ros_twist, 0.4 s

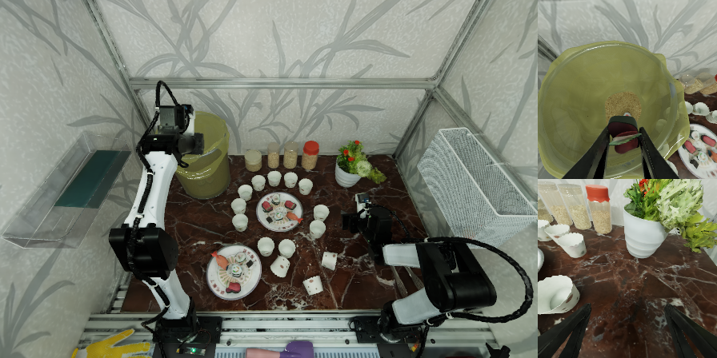R 382 -272 70, 88 7 -46, 13 -99 9, 94. L 502 309 315, 76 0 -65, -3 -100 -3, 35. Camera -115 56 875, 63 0 -77, 0 -100 0

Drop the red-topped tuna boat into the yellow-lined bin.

right_twist: {linear: {x: 0.000, y: 0.000, z: 0.000}, angular: {x: 0.00, y: 0.00, z: 0.00}}
right_gripper: {position: 0.094}
left_twist: {linear: {x: 0.024, y: 0.015, z: -0.014}, angular: {x: -0.01, y: -0.01, z: 0.06}}
left_gripper: {position: 0.031}
